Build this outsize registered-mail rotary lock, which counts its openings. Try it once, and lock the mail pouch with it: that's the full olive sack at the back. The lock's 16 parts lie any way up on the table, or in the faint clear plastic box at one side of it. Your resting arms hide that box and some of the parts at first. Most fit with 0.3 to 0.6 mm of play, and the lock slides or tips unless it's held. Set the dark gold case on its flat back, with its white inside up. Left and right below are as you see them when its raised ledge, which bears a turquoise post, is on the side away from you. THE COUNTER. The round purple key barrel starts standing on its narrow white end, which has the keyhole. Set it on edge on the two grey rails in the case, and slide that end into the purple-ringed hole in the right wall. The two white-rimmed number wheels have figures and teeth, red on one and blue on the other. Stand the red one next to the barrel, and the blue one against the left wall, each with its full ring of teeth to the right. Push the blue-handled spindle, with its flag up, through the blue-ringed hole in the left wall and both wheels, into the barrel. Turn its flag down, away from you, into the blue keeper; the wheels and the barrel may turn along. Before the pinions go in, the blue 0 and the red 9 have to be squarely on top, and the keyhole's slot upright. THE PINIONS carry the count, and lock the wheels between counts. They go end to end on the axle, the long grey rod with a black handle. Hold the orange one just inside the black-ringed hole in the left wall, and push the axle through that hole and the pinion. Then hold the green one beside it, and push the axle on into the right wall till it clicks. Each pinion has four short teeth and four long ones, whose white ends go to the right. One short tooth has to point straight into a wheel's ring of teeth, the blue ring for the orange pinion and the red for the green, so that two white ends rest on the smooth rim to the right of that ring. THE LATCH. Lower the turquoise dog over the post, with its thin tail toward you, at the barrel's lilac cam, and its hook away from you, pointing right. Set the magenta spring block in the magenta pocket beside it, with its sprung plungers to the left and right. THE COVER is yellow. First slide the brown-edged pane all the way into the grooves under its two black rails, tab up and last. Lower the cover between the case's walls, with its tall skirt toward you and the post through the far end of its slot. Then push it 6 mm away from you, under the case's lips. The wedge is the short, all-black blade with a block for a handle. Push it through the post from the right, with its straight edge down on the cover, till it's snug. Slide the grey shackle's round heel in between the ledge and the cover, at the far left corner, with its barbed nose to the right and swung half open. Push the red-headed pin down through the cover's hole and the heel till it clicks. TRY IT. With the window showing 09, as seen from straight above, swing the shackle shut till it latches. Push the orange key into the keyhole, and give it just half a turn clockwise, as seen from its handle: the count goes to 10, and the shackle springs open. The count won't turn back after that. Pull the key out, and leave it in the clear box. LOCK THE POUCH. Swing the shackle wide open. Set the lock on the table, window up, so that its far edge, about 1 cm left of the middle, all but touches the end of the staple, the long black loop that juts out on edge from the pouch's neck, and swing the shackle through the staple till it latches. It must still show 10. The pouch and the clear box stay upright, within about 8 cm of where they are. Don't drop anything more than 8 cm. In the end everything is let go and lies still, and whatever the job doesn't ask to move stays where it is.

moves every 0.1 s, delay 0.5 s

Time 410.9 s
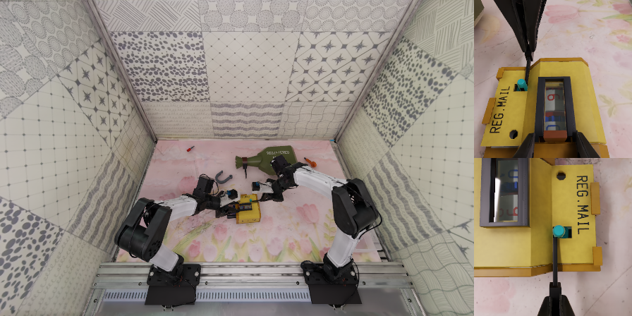C551 R529707351451587494491502600008 L499704340586551508508502400034

R503499502 L487530489490497511490
R501499501 L487530489490497511490
R500499501 L487530489490497511490
R499499501 L487530489490497511490
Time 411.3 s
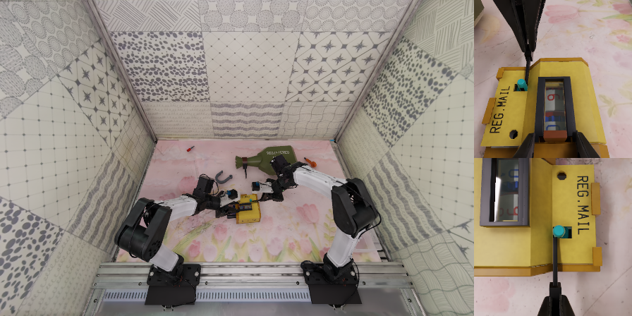C551 R529707352451587494490502600008 L499704340586551508508502400034

R499499502 L487530489490497511490
R499499503 L487530489490497511490
R498499502 L487530489490497511490
R498499502 L487530489490497511490
R497499502 L487530489490497511490
R496499502 L487530489490497511490
R495499502 L487530489490497511490
R494498502 L487530489490497511490
R494499502 L487530489490497511490
R494499502 L487530489490497511490
R494499502 L487530489490497511490
R494499502 L487530489490497511490
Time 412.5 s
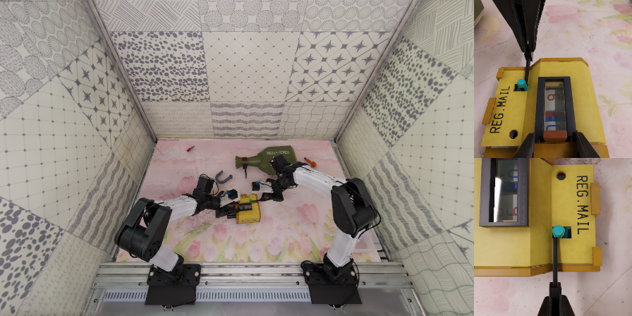C551 R529707352451587494491502600008 L499704340586551508508502400034

R494499503 L487530489490497511490
R494499502 L487530489490497511490
R494499502 L487530489490497511490
R494499503 L487530489490497511490
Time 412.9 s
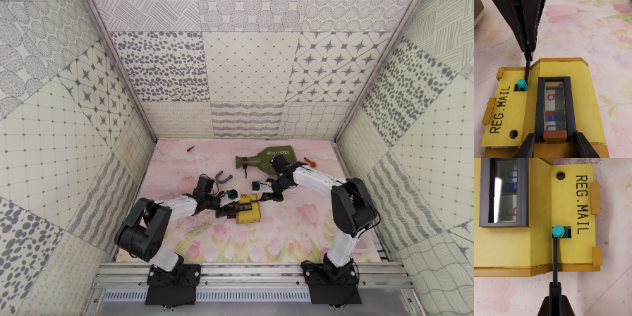C551 R529707352451587493492503600008 L499704340586551508508502400034

R497499503 L487530489490497511490
R500499503 L487530489490497511490
R503500503 L487530489490497511490
R504500503 L487530489490497511490
R505500504 L487530489490497511490
R506499504 L487530489490497511490
R505499504 L487530489490497511490
R505499503 L487530489490497511490
R504499503 L487530489490497511490
R505499502 L487530489490497511490
R503499501 L487530489490497511490
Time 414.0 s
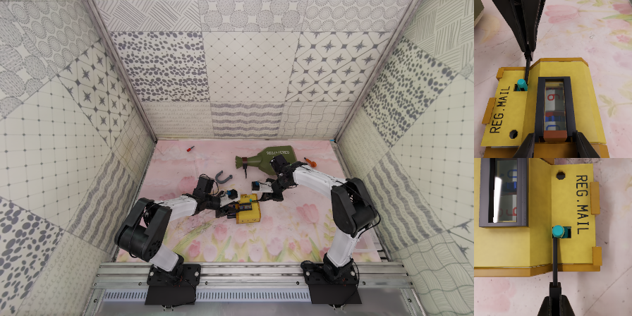C551 R529707352452587493491503600008 L499704340586551508508502400034

R501499500 L487530489490497511490
R500500499 L487530489490497511490
R500500498 L487530489490497511490
R500500498 L487530489490497511490
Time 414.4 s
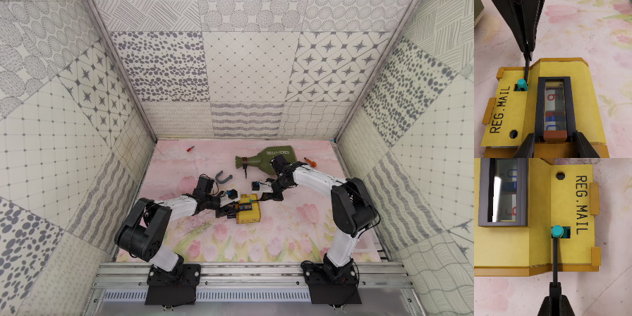C551 R529707352451587494491502600008 L499704340586551508508502400034

R501500499 L487530489490497511490
R500500499 L487530489490497511490
R499500499 L487530489490497511490
R498500499 L487530489490497510490
R498500499 L487530489490497511490
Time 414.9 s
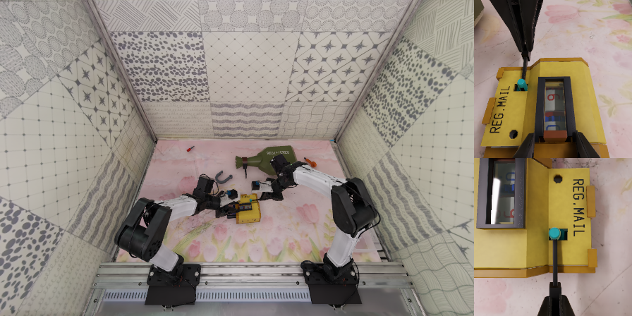C551 R528707352450587494490501600008 L499704340586551508508502400034

R499500499 L487530489490497511490
R499500499 L487530489490497511490
L487530489490497510490
L487530489490497510490
L487530489490497511490
L487530489490497511490
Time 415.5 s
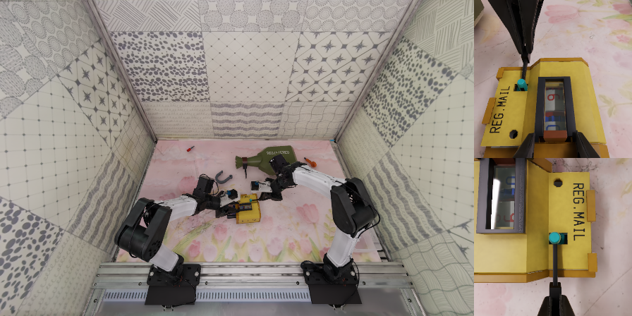C551 R527707352450586495490501600008 L499704340586551508508502400034

L487530489490497511490
L487530489490497511490
L487530489490497510490
L487530489490497511490
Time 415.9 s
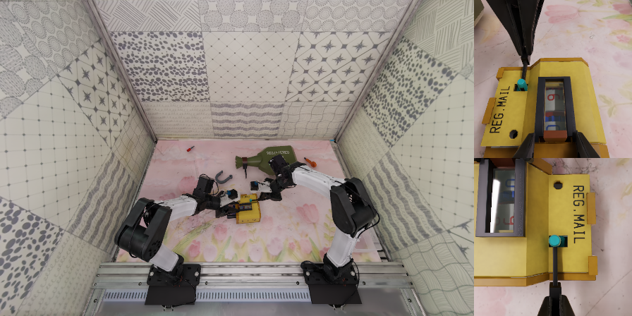C551 R527707352450586494491501600008 L499704340586551508508502400034

R499500500 L487530489490497511490
R496500499 L487530489490497511490
R495501500 L487530489490497511490
R494501500 L487530489490497511490
